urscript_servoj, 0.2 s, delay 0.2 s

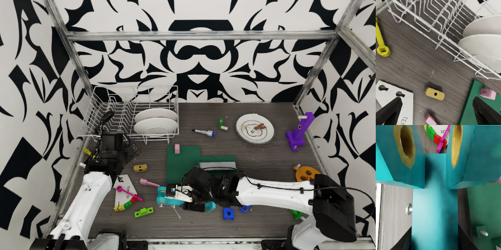R joints 67 93 60 -21 -4 -22, 156 78 104, 17 56 -81, 98 -6 16, 46. L joints -1 64 46 -28 -6 -36, 318 311 158, 67 8 -74, 47 -81 34, 90. Camera -125 73 887, 63 -2 -78, -1 -100 1
servoj([1.1616, 1.6270, 1.0471, -0.3723, -0.0718, -0.3890]) # right
rq_move(125) # right
servoj([-0.0110, 1.1135, 0.8014, -0.4947, -0.1078, -0.6316]) # left
rq_move(0) # left

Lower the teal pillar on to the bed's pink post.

servoj([1.1448, 1.6034, 1.0362, -0.2303, -0.0796, -0.4056]) # right
rq_move(165) # right
servoj([0.0274, 1.1244, 1.0710, -1.2067, 0.3757, -1.0917]) # left
rq_move(19) # left
